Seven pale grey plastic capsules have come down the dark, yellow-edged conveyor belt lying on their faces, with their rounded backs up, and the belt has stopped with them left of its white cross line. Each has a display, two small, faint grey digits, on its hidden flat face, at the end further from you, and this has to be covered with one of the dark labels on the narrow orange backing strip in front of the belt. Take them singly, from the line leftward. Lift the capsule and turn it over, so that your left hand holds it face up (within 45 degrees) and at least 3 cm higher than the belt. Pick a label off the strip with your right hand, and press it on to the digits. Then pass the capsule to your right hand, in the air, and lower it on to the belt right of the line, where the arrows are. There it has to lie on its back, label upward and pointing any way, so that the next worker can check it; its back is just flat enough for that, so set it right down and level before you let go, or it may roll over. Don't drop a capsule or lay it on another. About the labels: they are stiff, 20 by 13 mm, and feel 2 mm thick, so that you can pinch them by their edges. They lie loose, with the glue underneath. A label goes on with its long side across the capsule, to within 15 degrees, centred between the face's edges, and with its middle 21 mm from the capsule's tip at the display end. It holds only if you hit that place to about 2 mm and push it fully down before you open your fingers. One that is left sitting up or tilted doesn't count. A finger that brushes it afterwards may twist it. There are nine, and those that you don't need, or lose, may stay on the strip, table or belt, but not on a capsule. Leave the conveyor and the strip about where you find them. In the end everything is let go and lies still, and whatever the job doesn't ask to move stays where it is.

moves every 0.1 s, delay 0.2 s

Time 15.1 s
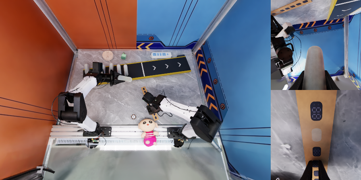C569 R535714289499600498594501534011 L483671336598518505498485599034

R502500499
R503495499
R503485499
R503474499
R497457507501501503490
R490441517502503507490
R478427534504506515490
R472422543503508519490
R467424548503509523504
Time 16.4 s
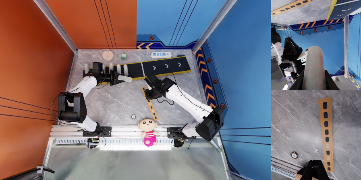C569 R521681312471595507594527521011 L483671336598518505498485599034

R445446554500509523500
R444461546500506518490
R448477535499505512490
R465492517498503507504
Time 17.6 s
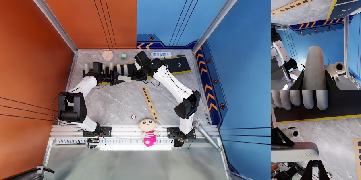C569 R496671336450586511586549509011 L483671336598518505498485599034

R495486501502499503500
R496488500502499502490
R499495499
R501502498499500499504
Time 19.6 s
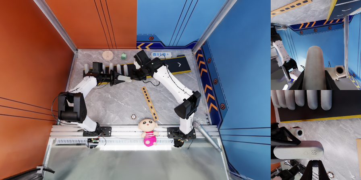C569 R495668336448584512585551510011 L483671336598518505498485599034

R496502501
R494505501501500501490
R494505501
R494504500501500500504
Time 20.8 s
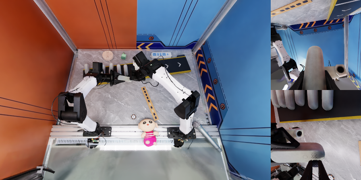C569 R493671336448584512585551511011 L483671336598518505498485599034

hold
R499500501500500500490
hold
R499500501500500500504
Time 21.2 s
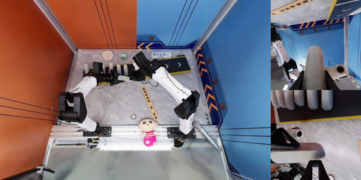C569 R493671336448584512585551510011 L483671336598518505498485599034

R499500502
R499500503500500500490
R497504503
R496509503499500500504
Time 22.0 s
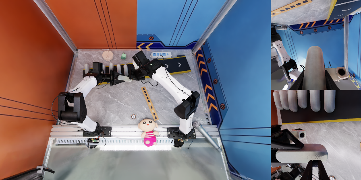C569 R492669337446583515584553511011 L483671336598518505498485599034

R497524501497500498500 L502497499
R500523501497500497490 L504494499
R501520500497500497490 L503493499
R502520499496500497504 L502493500
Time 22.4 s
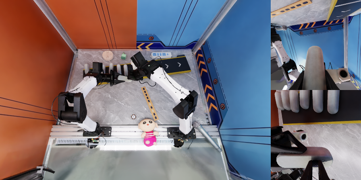C569 R489671337445582515583554512011 L483672336598519505497486599034

R505518498496500496500 L501496500
R507515498496501496490 L500498500
R509512497496501496490 L499499500
R510509495496501496504 L498500500
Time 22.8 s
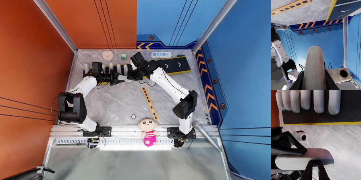C569 R489671338445582515583554513011 L483671336598519506497486599034

R510509495496500497500
R510509495496500497490
R509509495496500497490
R508509495496500496504
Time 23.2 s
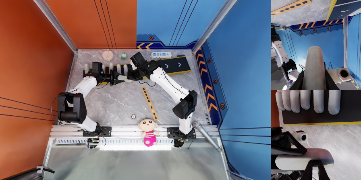C569 R489671337444582515583554513011 L483671336598519506497485599034

R509509495496500496500
R508508495497500496490
R508508497497501497490
R507507498498501497504
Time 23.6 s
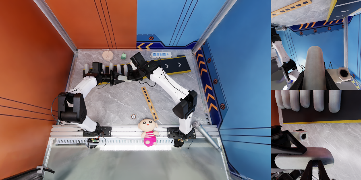C569 R489672336444582513583554512011 L483672336598519506497485599034

R507506499498501497500
R507505500499501497490 L500497501
R506504500 L500497501
R506503500499501497504 L500497501
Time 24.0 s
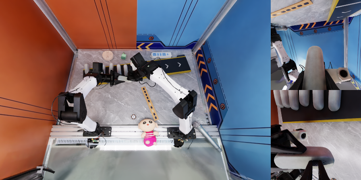C569 R489672336444582512583554512011 L483672336598520505498486599034

R506503500 L500497501
R505503501500501498490 L500496501
R505502501 L499496501
R504502501500501498504 L499496501
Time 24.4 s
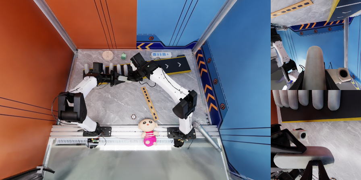C569 R489672336445583512583554512011 L483672336598520505498486599034

R504502501 L499496501
R504502501500501498490 L499496501
R504502501 L499497501
R504502501500501498504 L499497501
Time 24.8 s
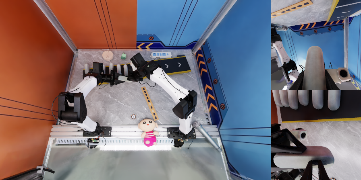C569 R489672336445583512583554512011 L483672336598520505498486599034

R504502501 L499497501
R504502501500501498490 L500497500
R504502501 L500497500
R504502501500501498504 L500497500
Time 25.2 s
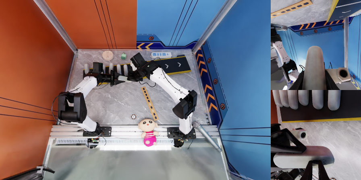C569 R489672336445583512583554512011 L483672336598520505498485599034

R504502501 L499497500
R504502501500501499490 L500497500
R503502501 L500498500
R504503501499501498504 L499498499
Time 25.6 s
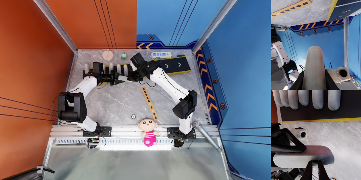C569 R489672336445583512583554512011 L483672336598520505498484599034

R503504501
R503504501499501498490
R504502501
R505501501499501498504
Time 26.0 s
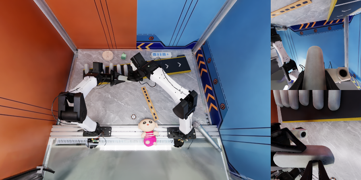C569 R489672336445582512583554512011 L483672336598519505498484599034

R509495500
R513490499499501498490
R517485498
R519480497499502499504
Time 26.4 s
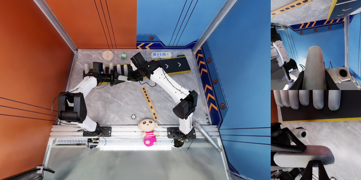C569 R489671335445583512583554513011 L483671336598518504498485599034

R517482500
R516484500500502499490 L499505501499498503490
R516487502 L499508502499498504490
R515488502500503499504 L499509503499497505490
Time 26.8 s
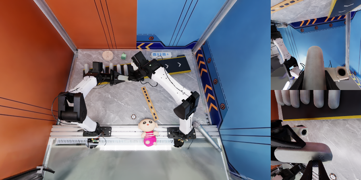C569 R491668334445583511583554513011 L484669335599515503500484599034

R515489503500503499500 L498510503499497505490
R508486507502502502490 L500513501498497505490
R484477503506497510490 L505514498498499506490
R469473499507494514504 L506514497498499506490
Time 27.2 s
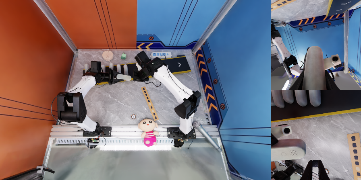C569 R504672336459591510591541502011 L481668337599513505497483599034

R467473499507493515500 L505514498498499506490
R472473502507495515490 L504512499499499505490
R479476506506497513490 L501509499499499503490
R485481508505498510504 L499507500
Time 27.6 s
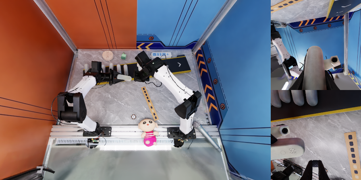C569 R500670333455589509590544507011 L483670336598517505498485599034

R490489507503499507500 L499504500
R494496506502500504490
R498501504
R500503502500501500504
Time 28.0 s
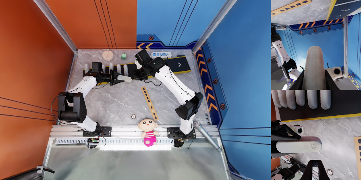C569 R496665335447584512585552511011 L482671336598519505497485599034

R502504501
R502505500499501498490
R503505499
R502505499498501498504
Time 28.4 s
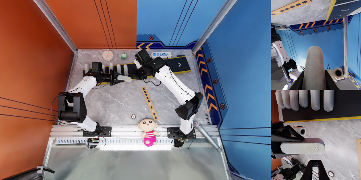C569 R495665335446583513584553511011 L482671336598519505497485599034

R503505499
R503504499499500498490
R502504499
R502504499499500498504
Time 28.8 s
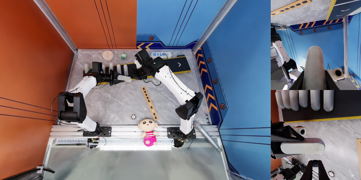C569 R496665335446583513584553511011 L482671336598519505497485599034

R501504500
R501503501500500499490
R500502501
R500502501500500500504
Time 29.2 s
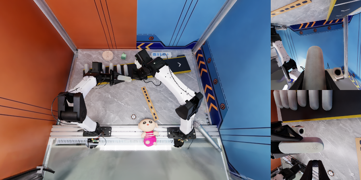C569 R496665335447584513585552510011 L482671336598519505497485599034

R499502501
R499502501500500500490
R499502500
R499502501500500500504
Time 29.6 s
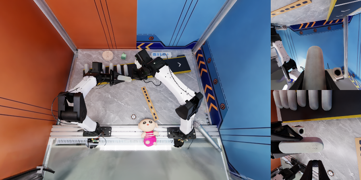C569 R496665335447584513585552510011 L482672336598519505497485599034

hold
R500502501500500500490
hold
R499502500500500500504
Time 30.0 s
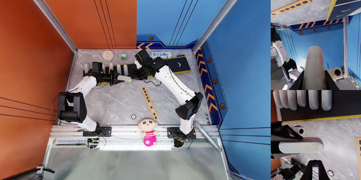C569 R496665335447584513585552510011 L482671336598518505498485599034

R498504501
R497505502500500500490
R493511504
R489517505500500500504
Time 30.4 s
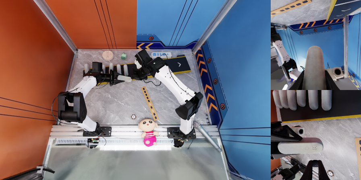C569 R496666335447584513585552510011 L483671336598518505498485599034

R489518505
R489516503499500500490
R492508501
R495503500500500501504
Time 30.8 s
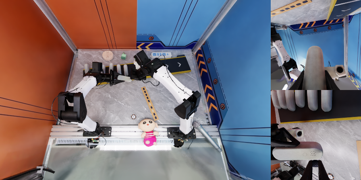C569 R494670337448584512585551510011 L483671336598518505498485599034

R496501499
R497501499500500500490
R497501499
R497501499499500500504
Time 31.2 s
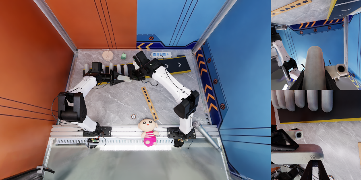C569 R493671337447584513585552510011 L483671336598518505498485599034

R497500499
R498500499499500500490
hold
R499498500500500501504
